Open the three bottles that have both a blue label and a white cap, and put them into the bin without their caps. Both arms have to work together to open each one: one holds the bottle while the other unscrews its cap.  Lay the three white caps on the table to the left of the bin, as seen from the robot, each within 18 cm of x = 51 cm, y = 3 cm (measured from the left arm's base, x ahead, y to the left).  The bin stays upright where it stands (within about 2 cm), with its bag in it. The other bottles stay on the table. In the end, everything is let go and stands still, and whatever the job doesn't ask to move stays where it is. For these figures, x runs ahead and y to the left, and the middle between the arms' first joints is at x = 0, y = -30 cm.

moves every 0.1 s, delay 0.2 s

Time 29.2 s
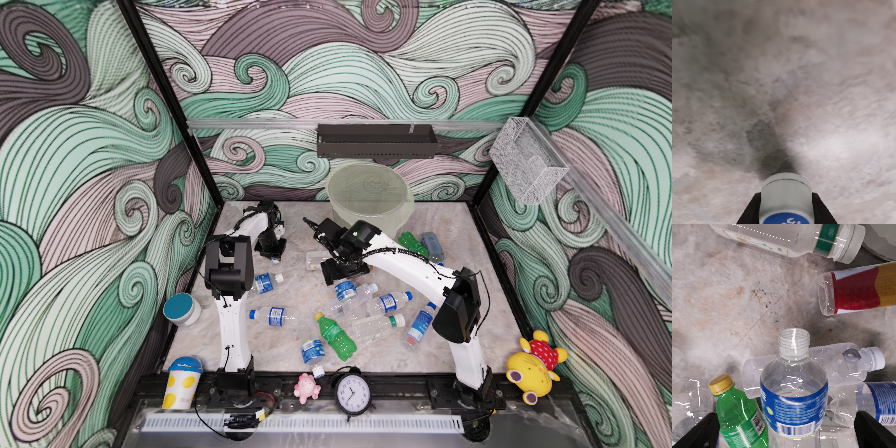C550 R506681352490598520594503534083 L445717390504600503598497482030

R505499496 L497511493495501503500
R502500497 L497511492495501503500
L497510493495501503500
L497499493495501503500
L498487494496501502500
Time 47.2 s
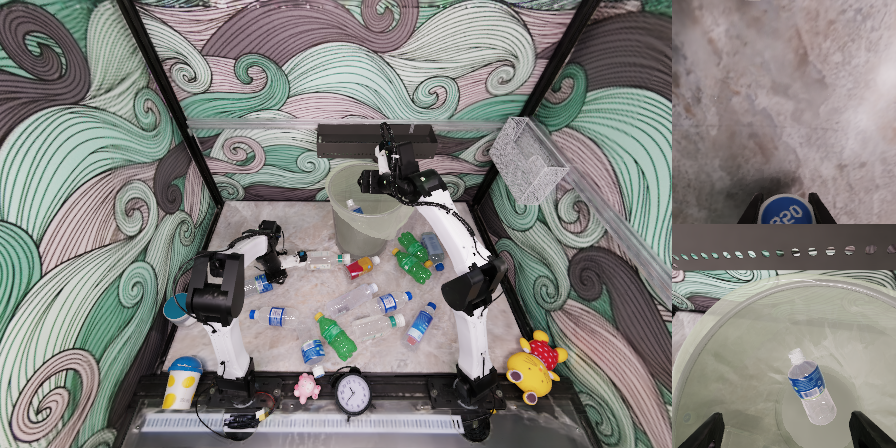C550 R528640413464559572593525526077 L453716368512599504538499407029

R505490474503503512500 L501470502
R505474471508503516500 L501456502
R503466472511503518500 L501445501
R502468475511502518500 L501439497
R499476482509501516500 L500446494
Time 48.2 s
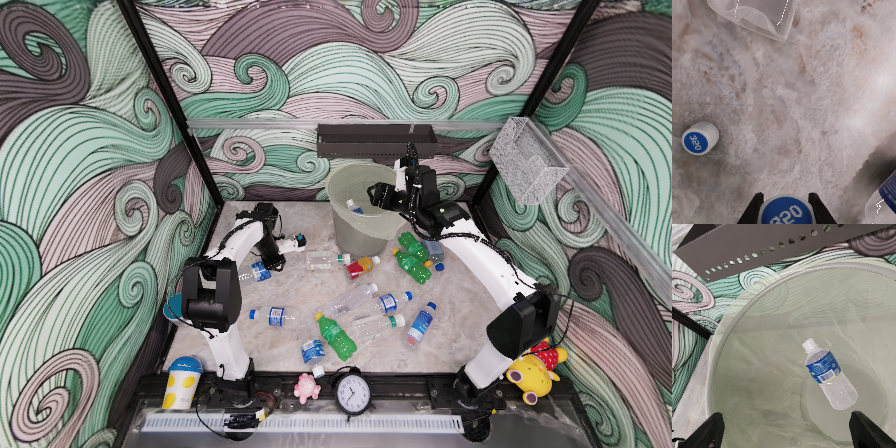C550 R534638396457542580586547521077 L454696369517598506545498411029

R497481470511501520505 L515461496503476481490
R497488473509502519500 L517467496502475481490
R497494474508503519500 L516471496502474481490
R497498477506504518500 L516476497502474481490
R497501479505504518500 L516477499502473482490
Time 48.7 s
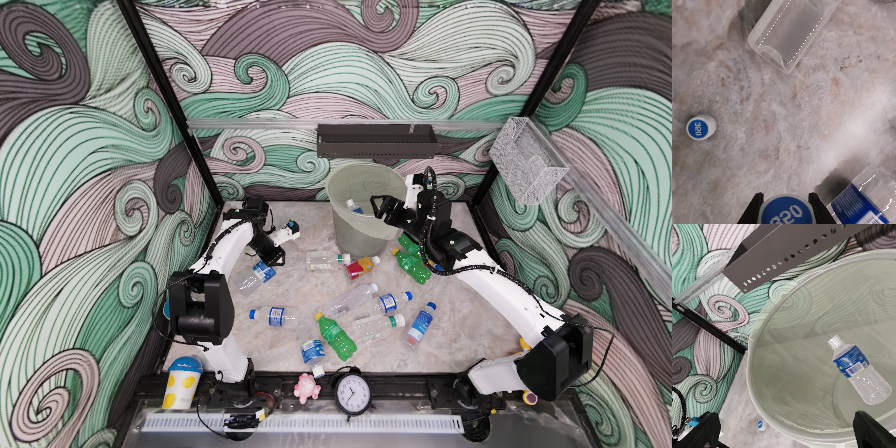C550 R533635384452524584574562525082 L458686368532594515567489427029

R497504481504505517500 L517478500503473482490
R497507481503505517500 L518478501503473483490
R496510482502505516500 L518478502504473483490
R496512483501506516500 L519478504504474483490
R496514483501507516505 L519480504505474483490
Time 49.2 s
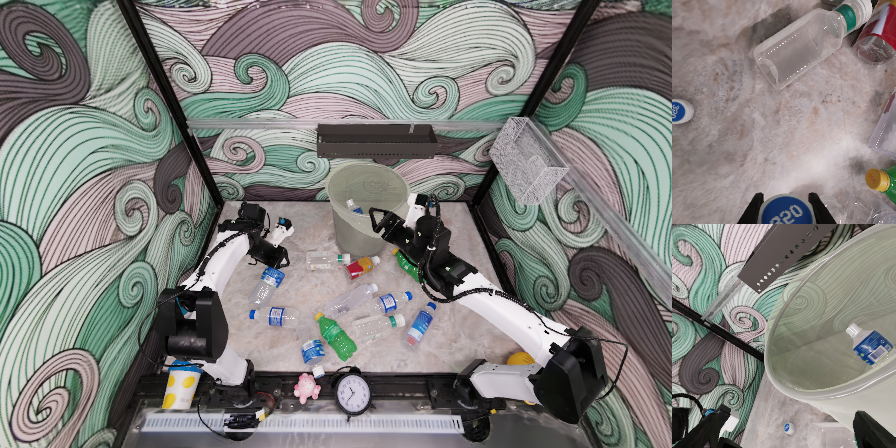C550 R531640376452513586563574524082 L462684366540588525585475453029

R496516483500507516505 L519480505505474483490
R497518482499508515500 L518481505505474483490
R499517483499508515500 L517480507506473483490
R499518482499508515500 L515481507506473484490
R499521481498508515500 L514482508507472485490
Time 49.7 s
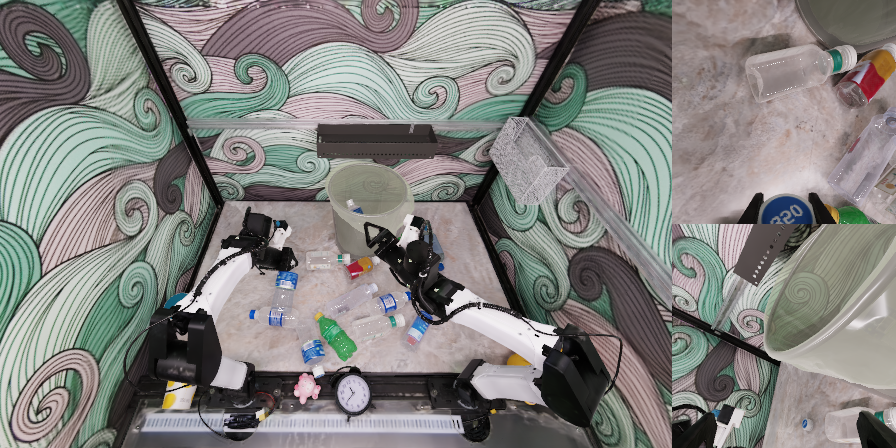C550 R527648369455508589552583519086 L470683364544582538590460481029

R499523480497508515500 L512481510508472485490
R499526479497508514500 L511482510508472484490
R501529479496508514500 L510481511509471483490
R501532479496508513500 L510481511509471483490
R503531477496507513500 L510480512509471482490
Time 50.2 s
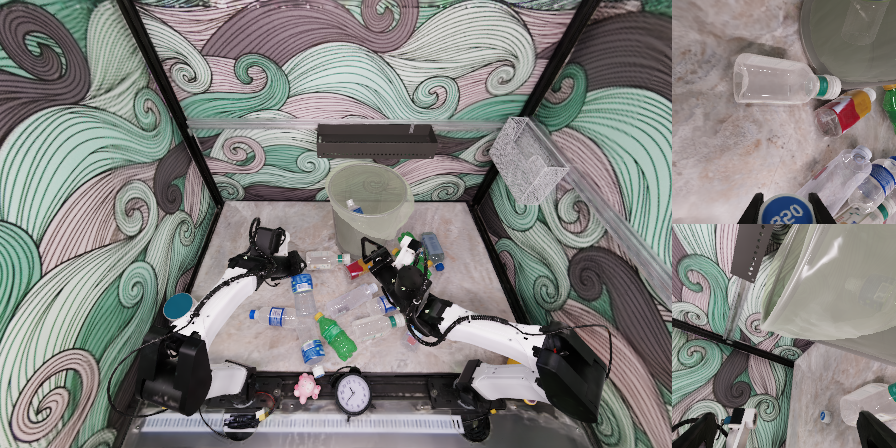C550 R524656360459504591538592513086 L476684363543575551584447507029

R503530476496507513500 L509479513510471482490
R504529474496506514505 L507478513509471481490
R504528474495506514505 L507478512509471480490
R505528474495505513500 L506477512509472479490
R506525475496505512500 L505477511509473479490
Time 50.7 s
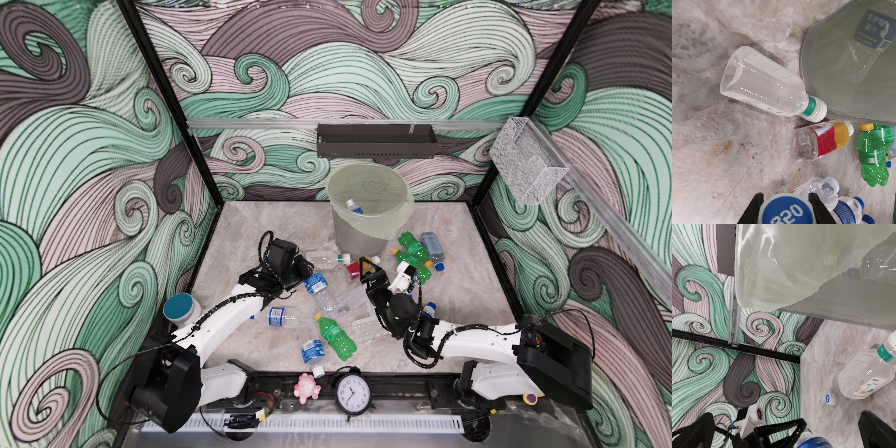C550 R521667350463502593524597507091 L482685362537567564568434530029

R507520483497504509500 L501477511509478483490
R507518485497504508500 L500476511509480484490
R506515486497504507500 L500476510509482485490
R504517484497503506500 L501478508508483486490
R505517487497502503500 L500479507507486488490
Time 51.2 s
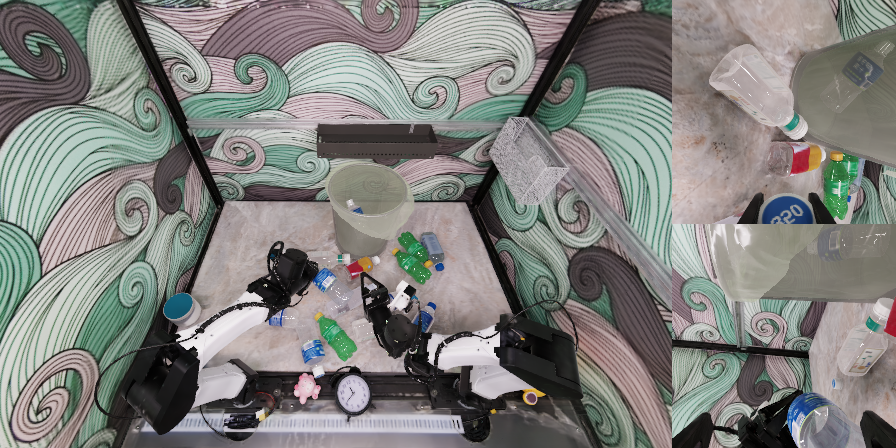C550 R521672343465500594510599503091 L485684363531560573548423543029

R506517490498502502500 L499480507507487490490
R505515491498502501500 L498483506506488491490
R503516491498501500500 L499485505506489491490
R503516490498501500500 L499486504506489491490
R504516491498501500500 L499487504505489492490
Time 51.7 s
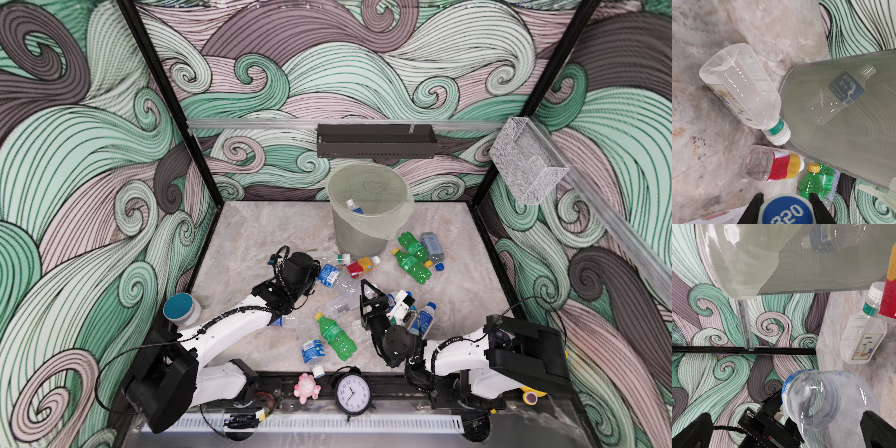C550 R520674339465499594502600502091 L486682364527556578534418547029

R504516492 L499487505505491493490
R506514494 L498487506505493494490
R506513496499501497500 L497487506505495496490
R506513497499501496500 L498487505505496497490
R505513497499500495500 L498488504505497498490
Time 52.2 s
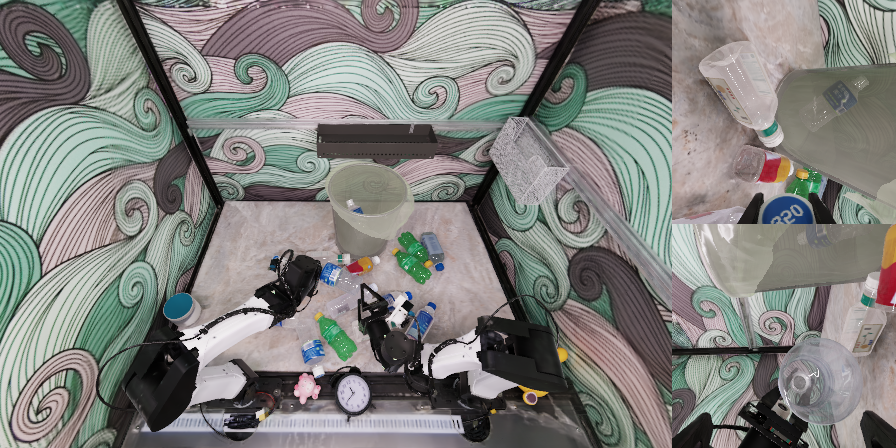C550 R519674337466498594497600501091 L486682364524554580525416549029

R505513497499500495500 L498488504505498498490
R505513497499500495500 L498489504504498498490
R504511498499500495500 L499492502503499499490
R502507499499500497500 L499493501
R501504499 L499495501
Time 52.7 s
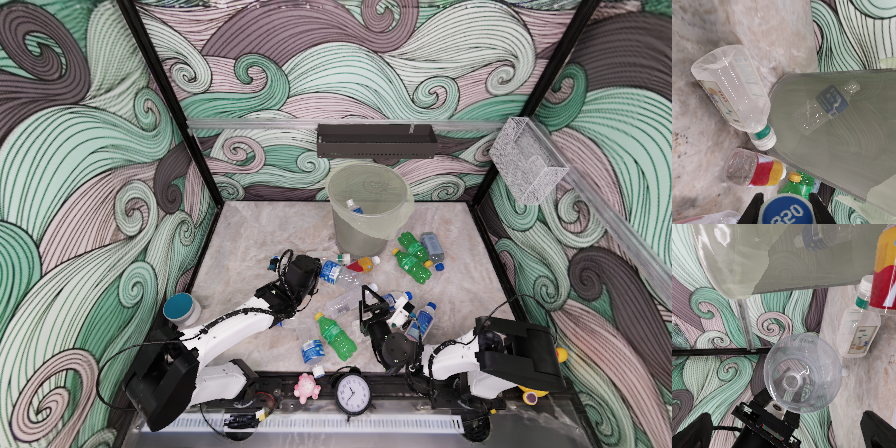C550 R520677336466500594500600500091 L486681365523552582523415547029

R500503499 L500496500
R500503500
hold
hold
hold
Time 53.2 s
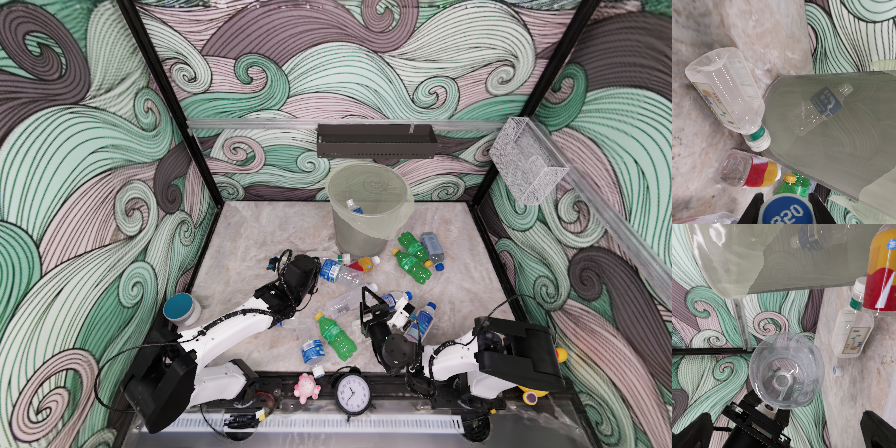C550 R521678336466500594501600500091 L486679365523550583522414546029

hold
hold
hold
R495499514
R490499528
R484498539
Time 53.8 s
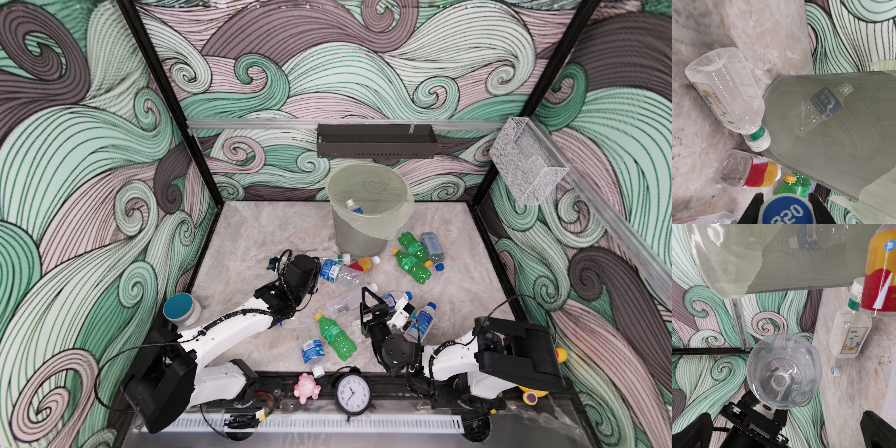C550 R521678336466501594502600500091 L486679365523550583522414546029

R478494542
R478493531501496502500
R481494522501495501500
R486496510501495500500
R490496505501496500500
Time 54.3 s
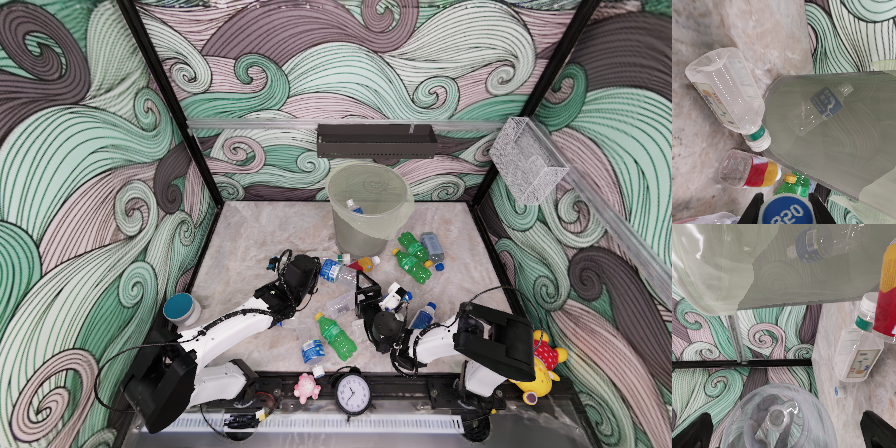C550 R517679351470502595501600499091 L486679365523550583522414546029

R493496503501497500460
R494495503501498500460
R495495503501499501460
R497496502501499500460 L502498501
R497496502501499500460 L502498500
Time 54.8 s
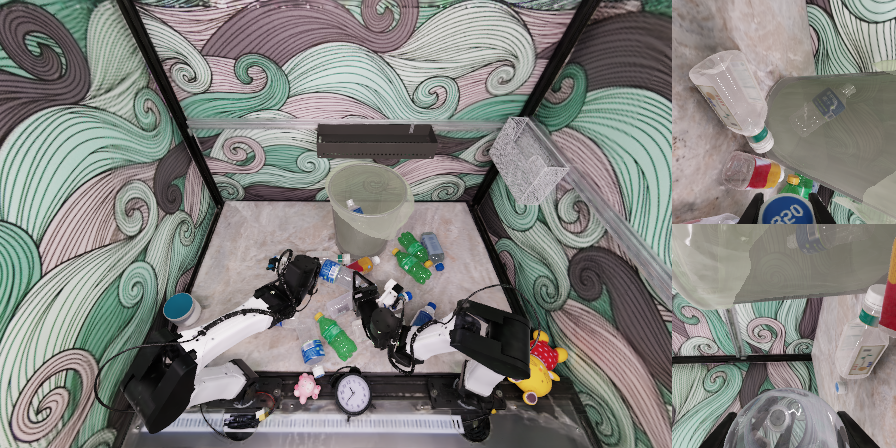C550 R515679351467502594502600498059 L485680365522551583524414546029

R498496501501500500460 L503498500
R498497501 L503498500500501498519
R499497500 L503499500500501498519
R499498500 L503500499500501498516
L501500500
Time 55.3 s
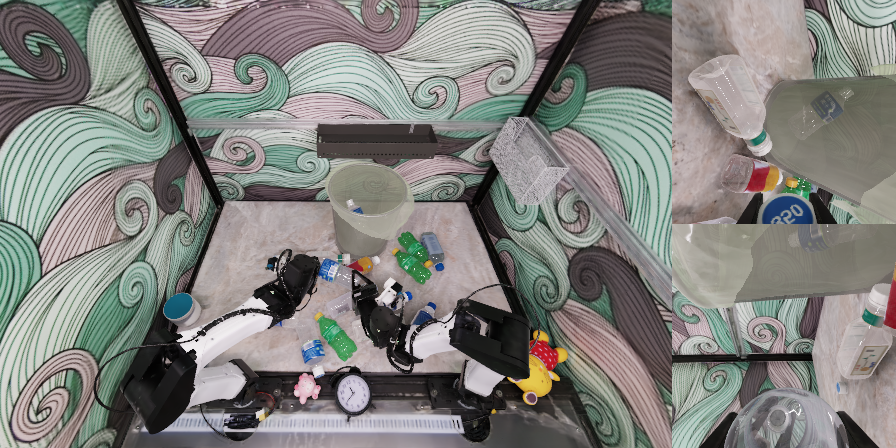C550 R514678352466501594502600499059 L486679365523551583523414546046

R502501499
R502501499
L500499500504505499507
L502497499507512497507
L502497496510518496512
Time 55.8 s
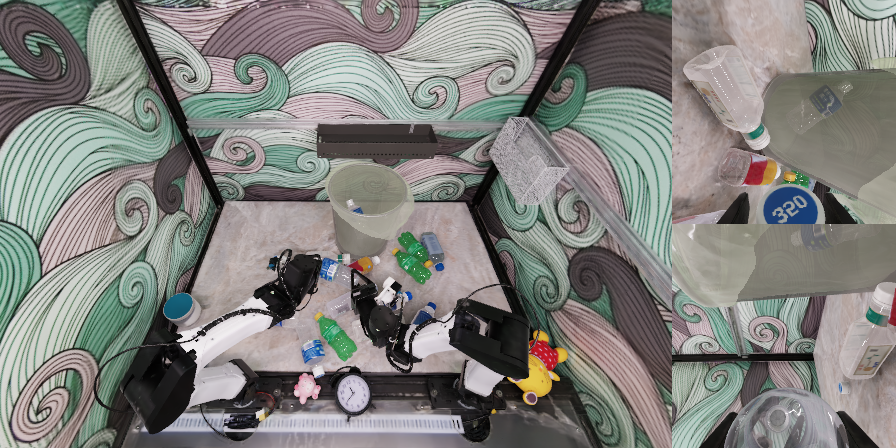C550 R514678352466501594502600499059 L486679365524550583522413545049

L503499494512522496508
R504499500500493501490 L505499492514525497500
R508498501500486501490 L508497489515527497500
R511494502500480501490 L511494486516528497500
R508485500501476503490 L513490483517529496500
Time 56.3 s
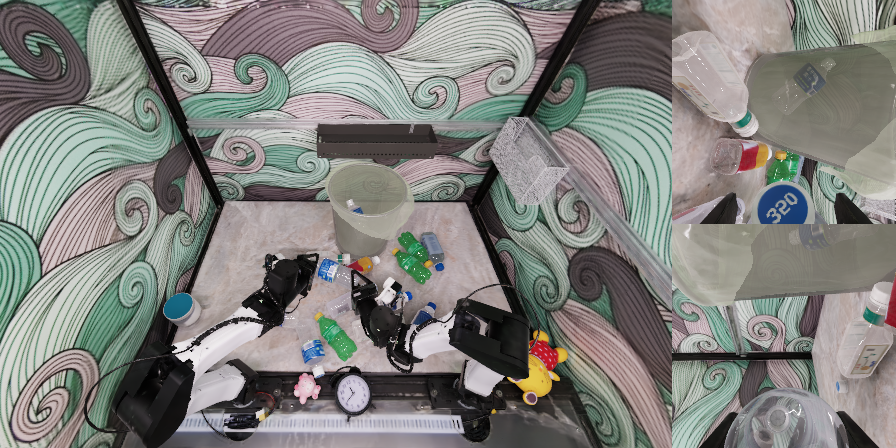C550 R516680352462504593504600498059 L485679363545537581523407530060

R502482497502473504490 L513489479518529496500
R499487494501471502490 L512489477518529496500
R499492492500470500490 L513489474519529497500
R499493490500470500490 L513489473519529497500
R499493488501470500490 L512492471518529498500
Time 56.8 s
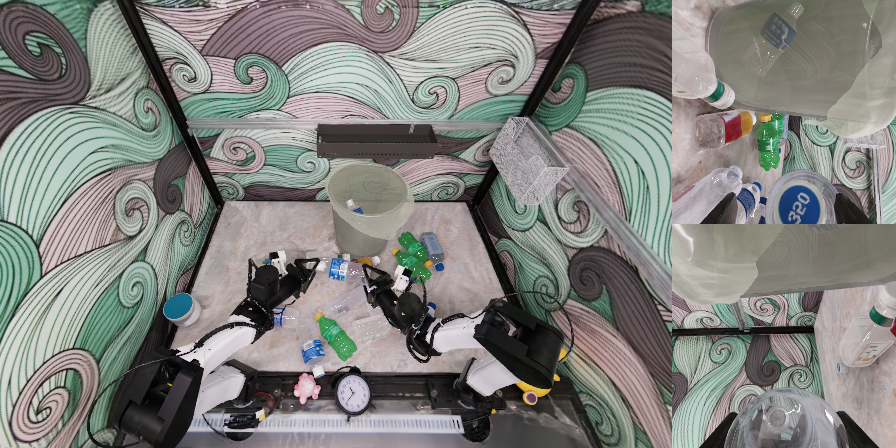C550 R523676356442502581501600498059 L488675358570519569522403506060

R498494487501470500490 L511495470517529499500
R495495486501476500490 L508497476514522500500
R495493486501479500490 L508499476512520500500
R496491488502482500490 L506501478511517500500
R499489491502484501490 L504504480510516500500
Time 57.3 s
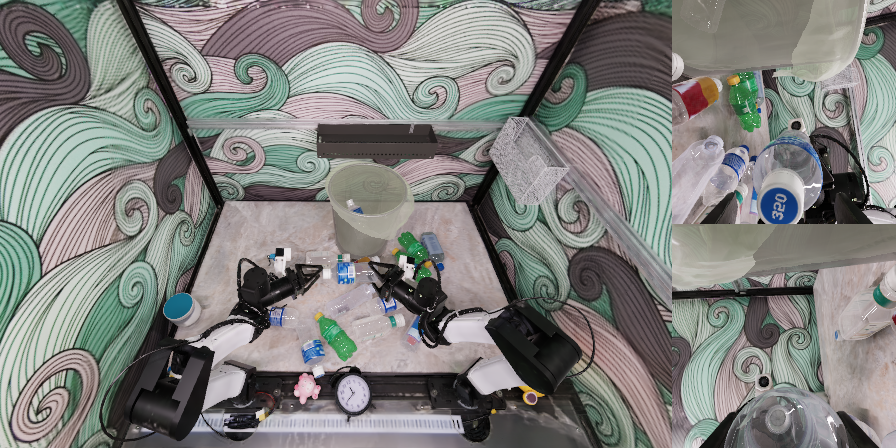C550 R525676356422503563501600496059 L491671350587506548516403483060

R500487495503488501490 L502505484508512501500
R496486495504491502490 L501504485507511501500
R495485496504494502490 L501503485507511501500
R496485499504496502490 L500505485506511501500
R498485501504498502490 L500506486506511501500
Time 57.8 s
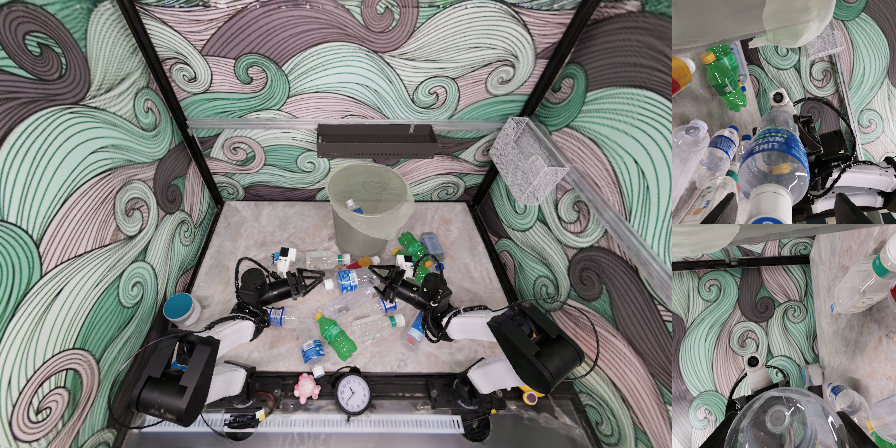C550 R525677353415505552502600494059 L493670345594501535512405472060

R498485502504499502490 L500506489527508507500
R499487502504500502490 L499506492549505514500
R500492501 L499506495567502519500
R500497500 L498506496576501521500
R500498500 L498506497580500522500
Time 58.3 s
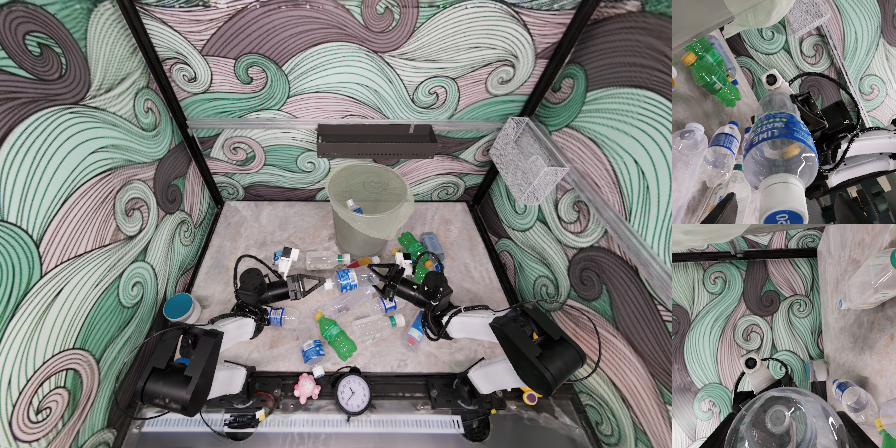C550 R524674353414502550501600497059 L493670343597500526516421440060

R500498500 L498506498583500523500
R500498500 L498507498584500523500
R500498500 L498507498584500523500
R500498500 L498507498561500517500
L498507498538500511500
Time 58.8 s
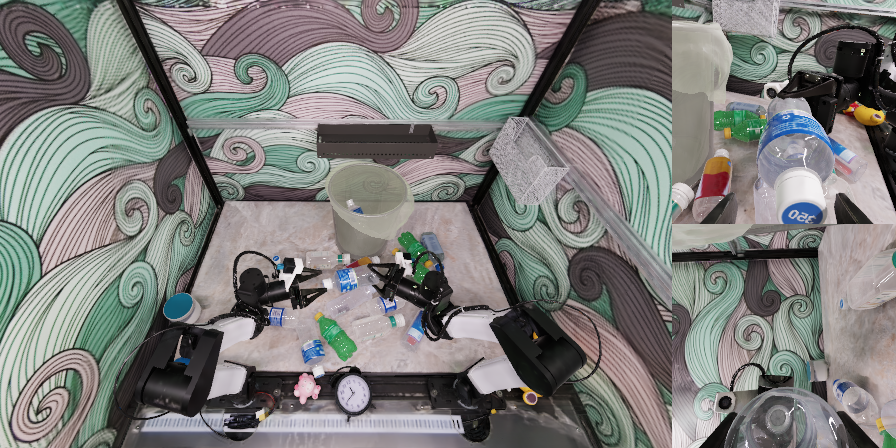C550 R524674353414502550501600498059 L493670342597499525525510404060

L498508498519500507500
L498508498508500504500
L498508498503500503500
L498508498
L498508498
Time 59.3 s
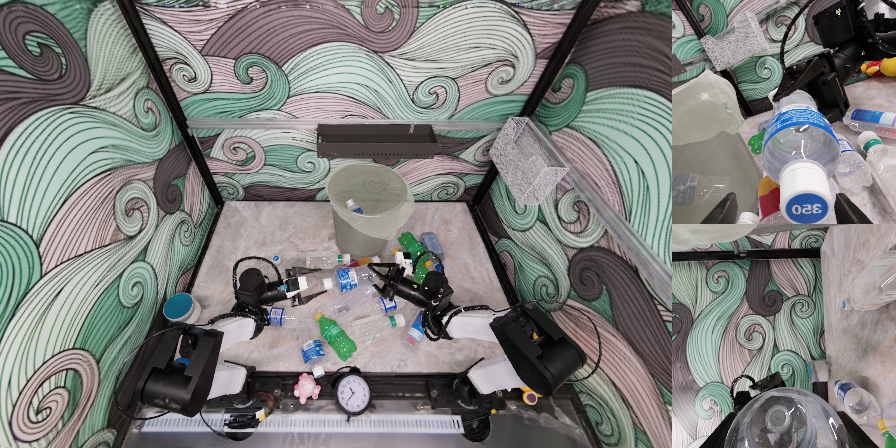C550 R524673353414501550500600498059 L493670342597499525523544413060

L498507498
L499505498
L499503499
hold
hold
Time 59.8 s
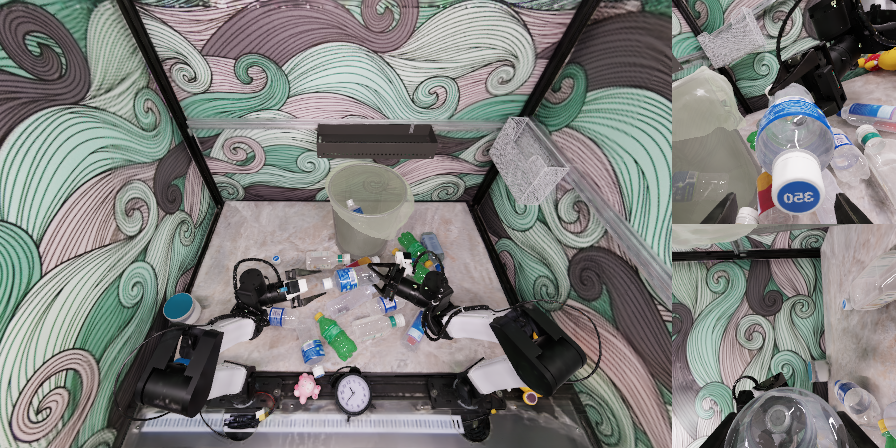C550 R524673353414501550500600498059 L493672342597501525522544413060

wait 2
L504497497498499504500
L508495495497498509500
L512495498498498509493
L514500505498497507493
L509510509495496505489
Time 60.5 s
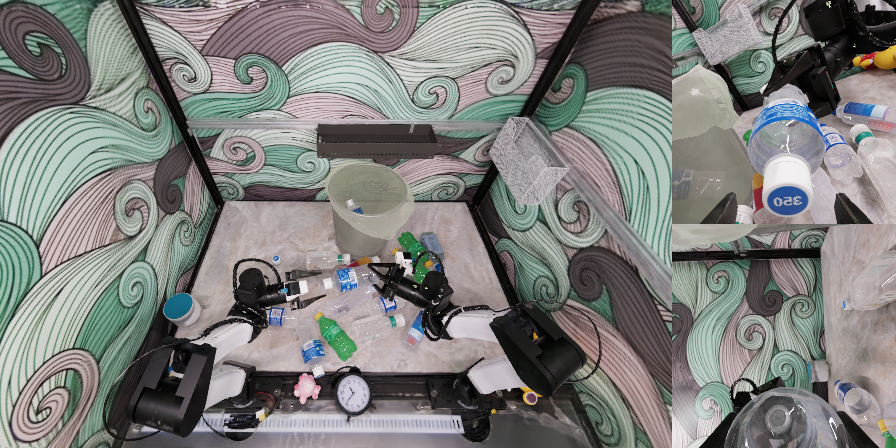C550 R524673353414501550500600498059 L494668339597504524519546413057

L506509509496496503493
L503501509500497502492
L503498507501498501495
L503497506
L503495506
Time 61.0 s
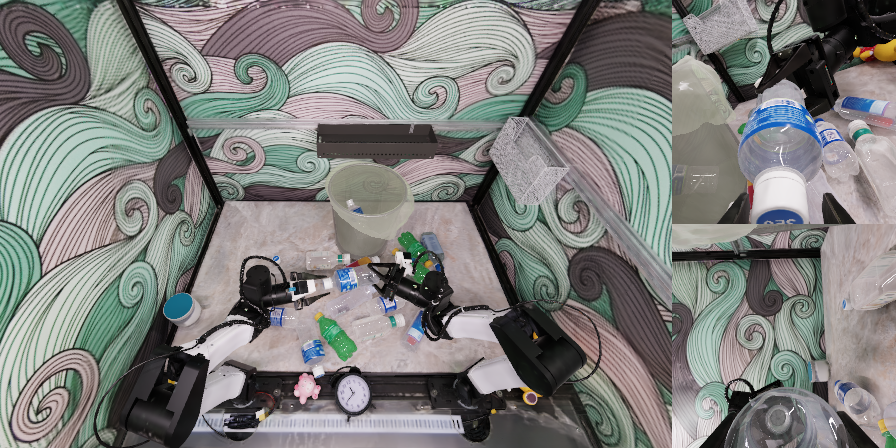C550 R524673353414501550500600498059 L496672340596510526520541411043

L503495506
L502495505
L501496504502500500460
L501498502501500500460
L500499501501500500472
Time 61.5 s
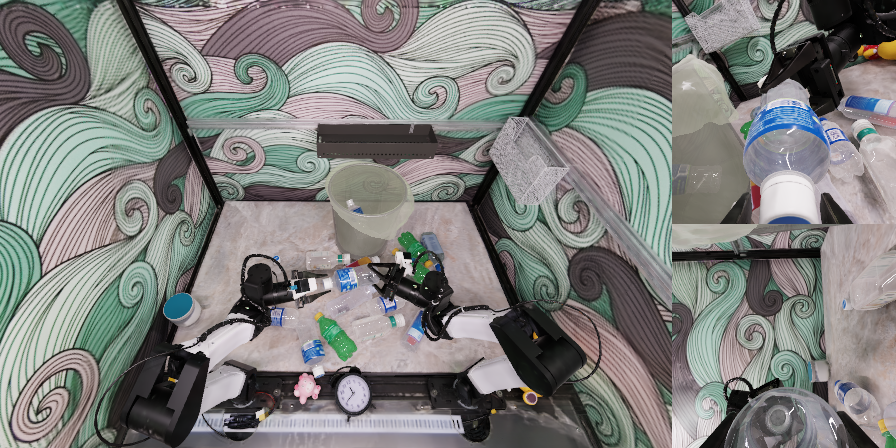C550 R525673353414501551500600498059 L497672341596510527520542412029

L500499500501500500472
L500499500501500500472
L500499500478498493490
L500499500456496487490
L500499500436494482490
L500499500426493479490
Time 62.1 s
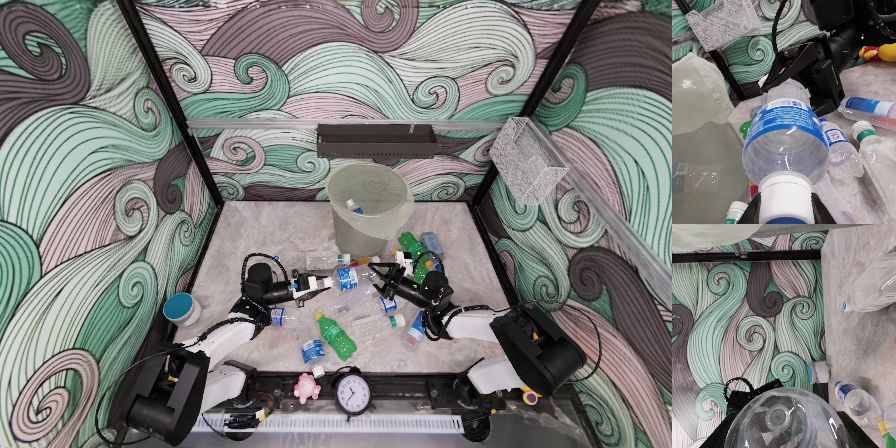C550 R525673354414501551500600498059 L497672342596510527523531408029

L500499500420492477490
L500499500418492476490
R501501500 L500499500417492476490
R502501501 L500499500417492476490
R503501501 L500499500417492476490
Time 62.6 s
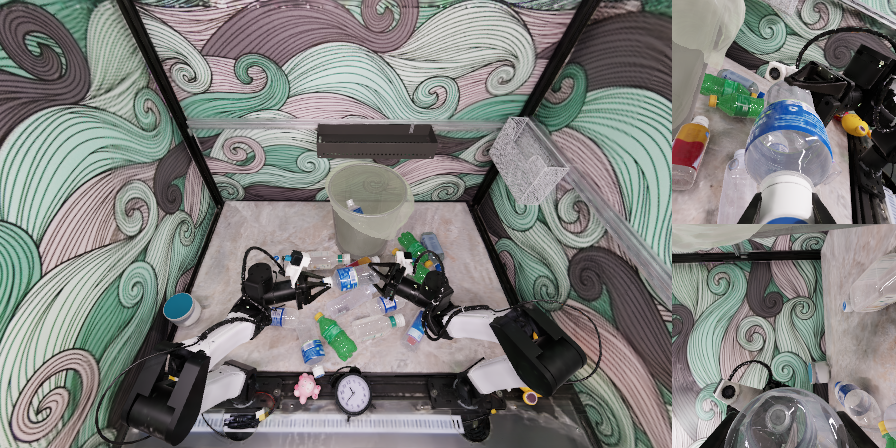C550 R525673354414501551500600499059 L497671342596510528528441424029

R502501500 L500499499417492476490
R501501499 L500499498417493475490
R501501498 L500499497417493475490
R500501498 L496498496440495481490
R500501498 L491498494462498488490
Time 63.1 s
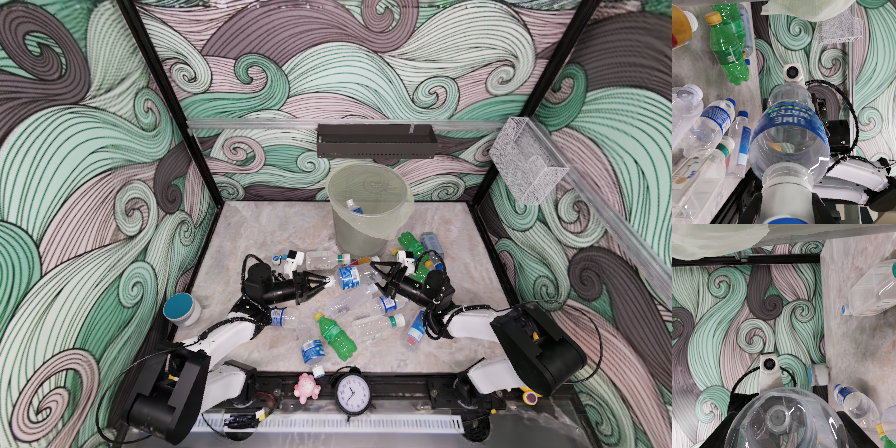C550 R526673355415501552500600498059 L497671343595510529507401511029

R499501497 L487498492480500493490
R499502498 L486498491490501496490
R500503498 L487499491495501498490
R500504498 L489501491497501498490
R500504498 L490503490496502499490
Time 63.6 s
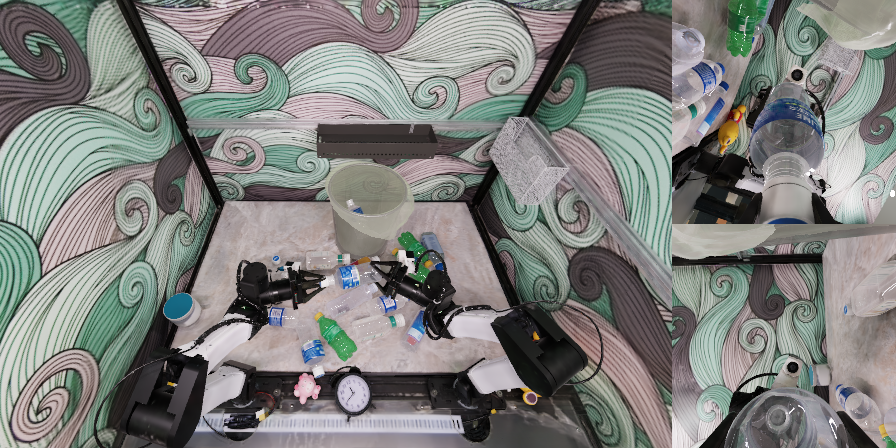C550 R526672354414500552500600499059 L493669342595509529497408540029

R500503499 L490506489496502499490
R500502501 L490506489496502499490
R500502501 L492507489496502500490
L495507490496503500490
L498508491497503500490
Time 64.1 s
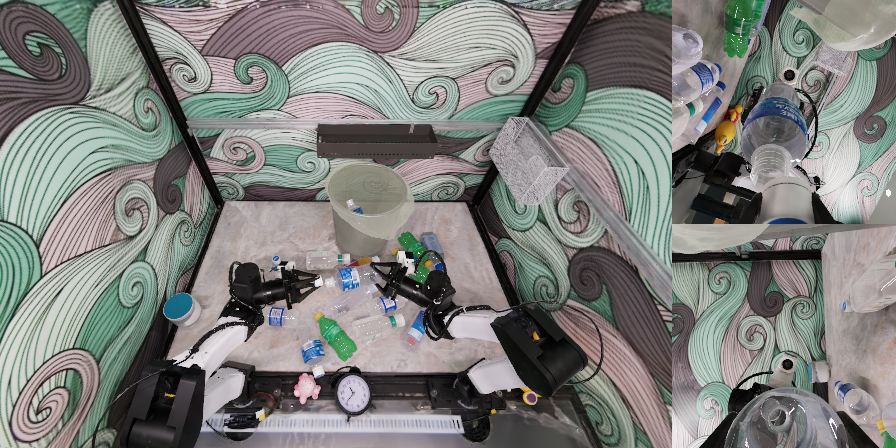C550 R526673354414501551500600499059 L490668342595509530496408540029

R500502501 L499507492498503500490
L499506493
L499506494
L499506495
L499504496
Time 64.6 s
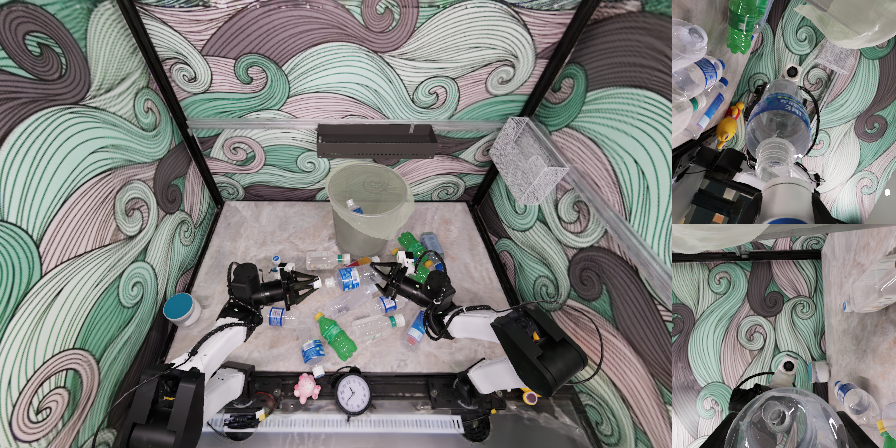C550 R526673354414501551500600499059 L489668340596509528497409541029

L499502498
hold
hold
hold
R501486508506503501490 L493502507498497502490
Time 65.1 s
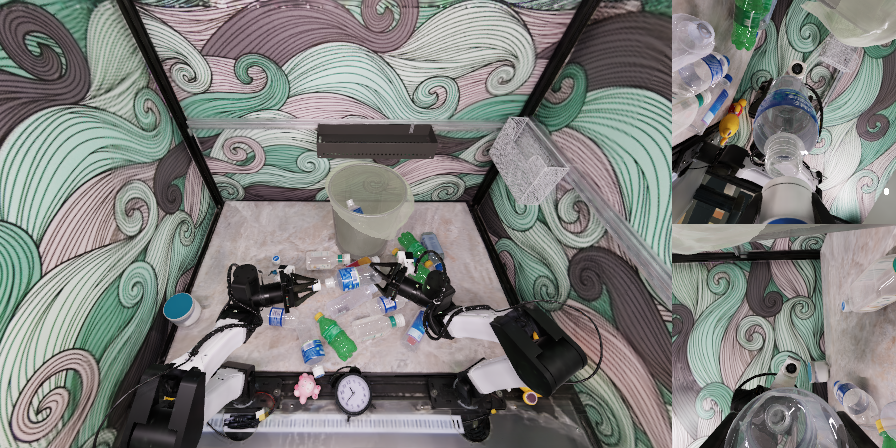C550 R526673354414501551500600498059 L489670339596510527497410543029

R501473516512506501490 L486506514497494505490
R501467520514507502490 L485506516496494506490
R501456525518508502490 L484503519496494507490
R502451527520509502490 L484504520496494508490
R503451526520509502490 L483507520495494509490
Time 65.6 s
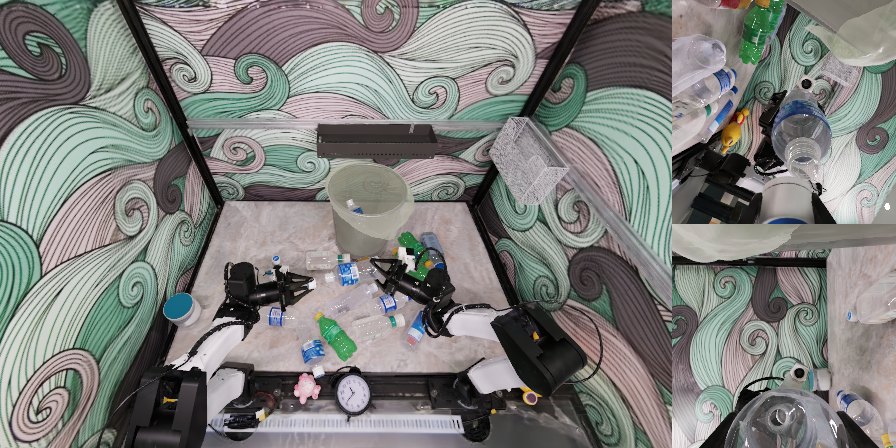C550 R526668357416497554500600506059 L485672343593515532498411545029

R504451526520510501490 L482510520493494510490
R506451527520510499490 L480511520493493511490
R507450528520511498490 L478511521492493512490
R508450529519511496490 L477512520492493513490
R509453529517512495490 L477513520491494514490
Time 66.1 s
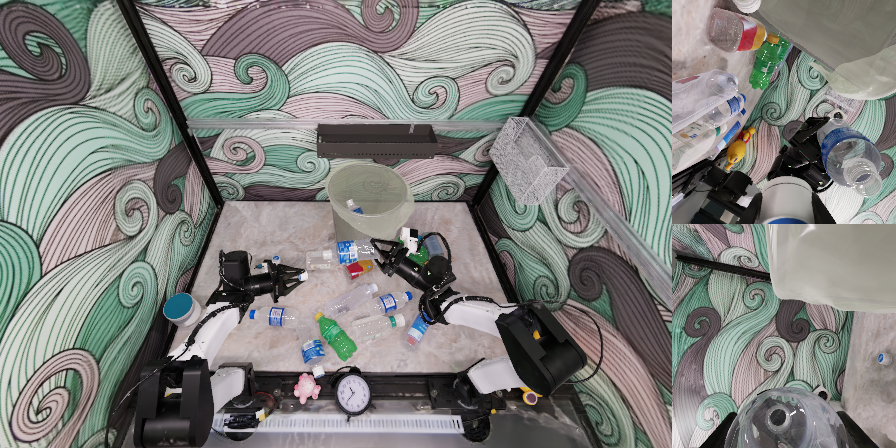C550 R526652366421483559501596529059 L477674351588526538504414551029

R509456529516512494490 L477514519490494514490
R510457530515512491490 L475515519489494515490
R510459531515513489490 L474516519488495517490
R510465529513512489490 L475515517489495516490
R509471532511513485490 L472517518487495518490
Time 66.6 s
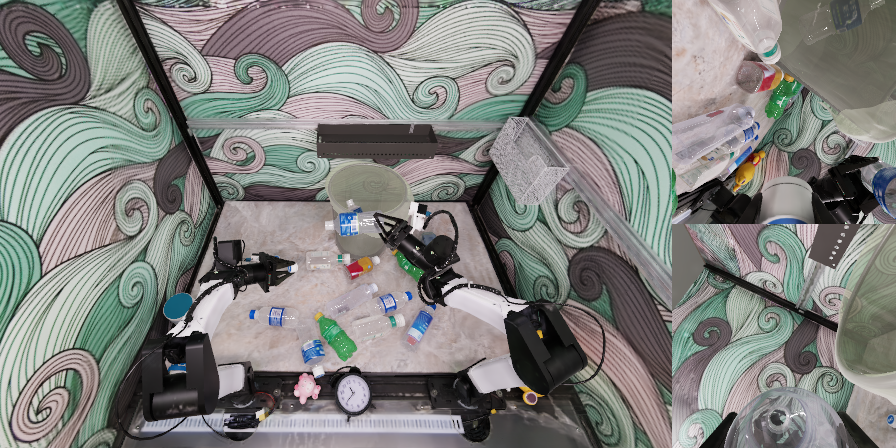C550 R528634376427475564512587547059 L468677359580543541512421560029

R510476535510514481490 L468519518485495521490
R510479542507514477490 L463520522483495523490
R510483545505514475490 L461521521482495525490
R506495547500512473490 L460524518480495526490
R502506548495510471490 L460525516479496526490
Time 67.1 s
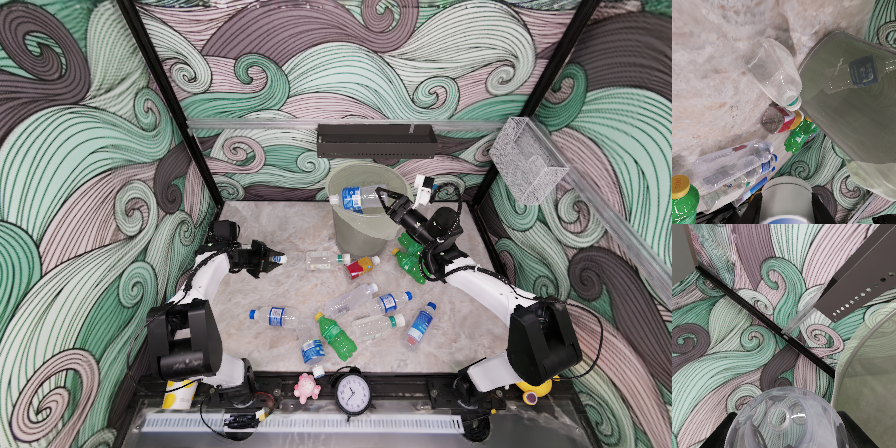C550 R531622390433480571536575556059 L457681370565565539525433570029

R497519546491508470490 L459526515479496526490
R495527543489506470490 L459527513479496527490
R491537536488503470490 L459528511479496527490
R488541531487501471490 L461529509479496527490
R487544525487499471490 L464531507479497528490
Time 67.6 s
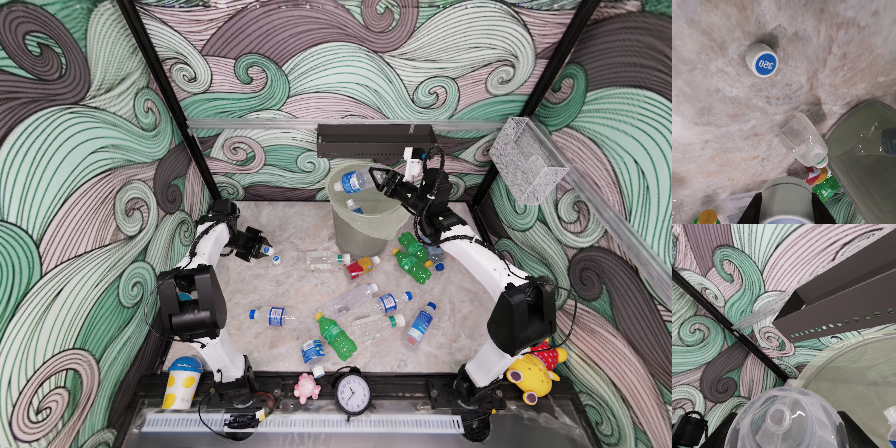C550 R528624408436506577563561548059 L443688381541587527537457582029

R485544520488498472490 L467532505478497528490
R483544514489496472490 L473534502479497528490
R483545510490494473490 L476536499479497528490
R485546509491493474490 L482540493484497521490
R488547508491493475490 L486543491488497515490
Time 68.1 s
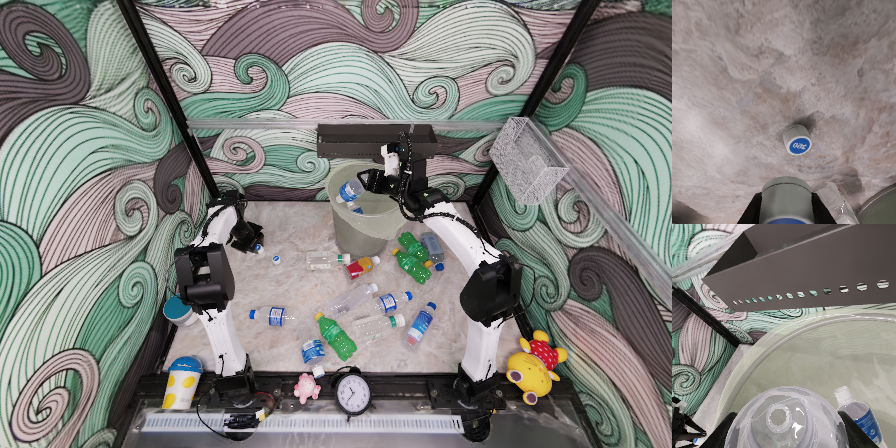C550 R522640419441536572579544542059 L433699388513599510545485588029

R489547507492493477490 L489542491492497509490
R488547506493493478490 L492543494495497507490
R488546504494493481490 L493539497496497505490
R487545505495493482490 L495533498497497505490
R492530501496495488490 L495524499497497504490
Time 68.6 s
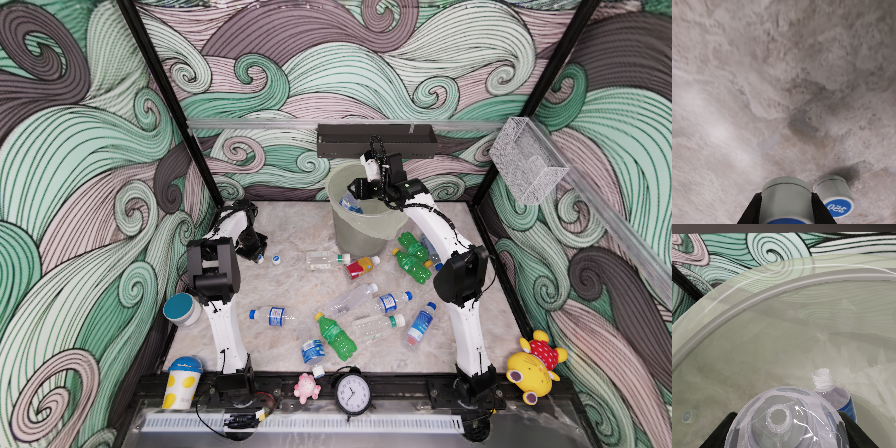C550 R516658424448557563585526546059 L431713386504600502545496589029

R497515498498497492490 L496519497497498504490
R501504494499498496518 L496515496496498504516
R501495497501499498518 L497514494495498504516
R500493497501499499516 L497512493495498504515
R500491498 L497512492494498504500
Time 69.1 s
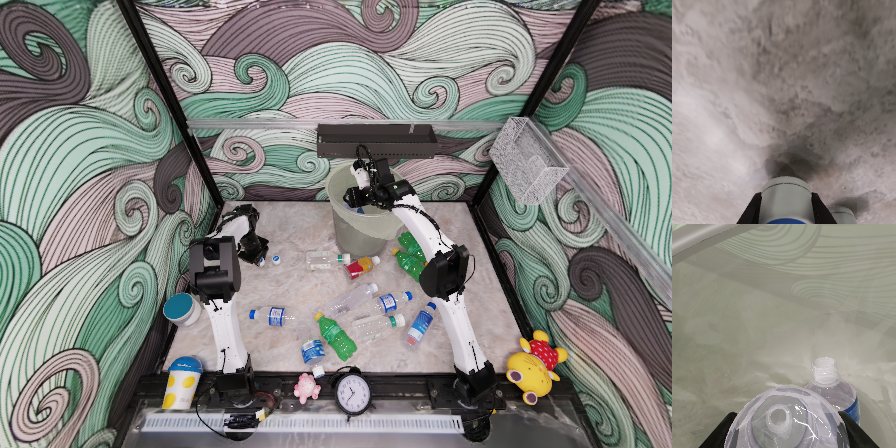C550 R514668425452565558585519549075 L431717387504600505545494589043

R499491498 L496511491494498504500
R499493499 L496511491494498504500
R503486495501500501500 L497500492495498503500
R506476491502500502500 L498486493496498502500
R513462487503504504500 L499463495497499501500
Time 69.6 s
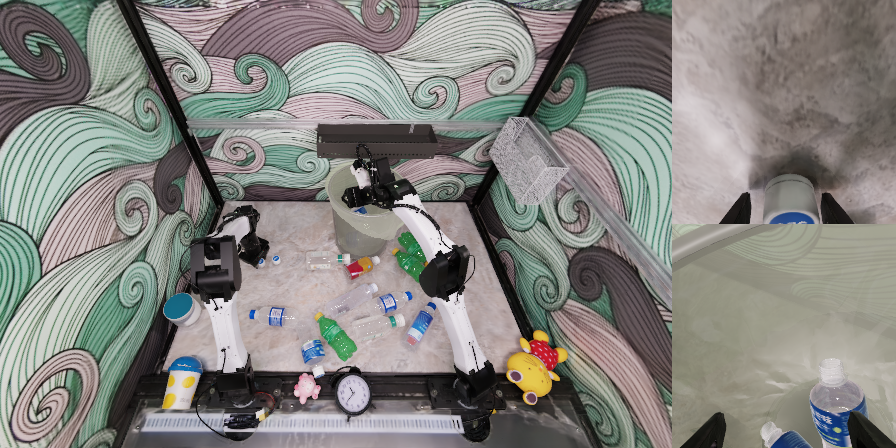C550 R515667424452565558585518550075 L430719387502600502544497590044

R520450484503508505500 L499444499
R526439483504514506500 L509438486501502502506
R530437485504518507500 L520441468501504503506
R531452485501519507500 L527453454500506504508
R530466487499519506500 L529464454501507504505
